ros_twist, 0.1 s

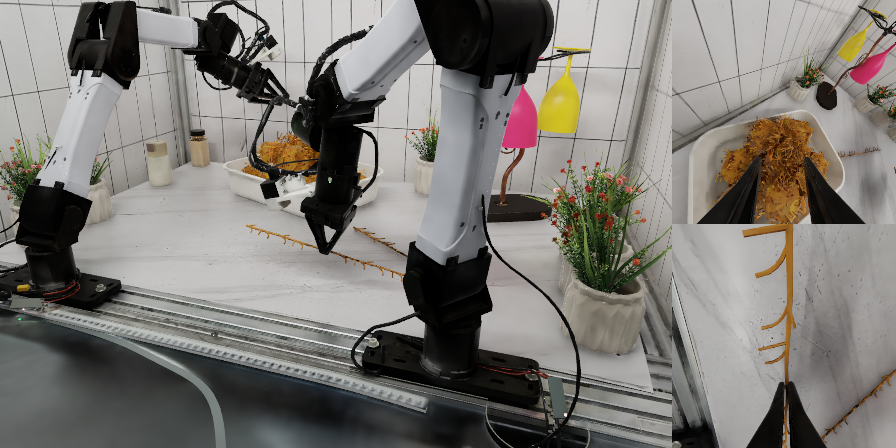R 167 -85 61, 8 18 -98, 100 -1 8, 3. L 556 171 228, 47 -72 -51, -68 -66 31, 41. Camera -503 -342 385, 87 31 -37, 34 -94 -1

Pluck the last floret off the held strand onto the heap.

right_twist: {linear: {x: 0.005, y: -0.008, z: -0.058}, angular: {x: -0.19, y: 0.15, z: -0.01}}
right_gripper: {position: 0.000}
left_twist: {linear: {x: 0.001, y: -0.010, z: -0.003}, angular: {x: 0.00, y: 0.00, z: 0.00}}
left_gripper: {position: 0.042}
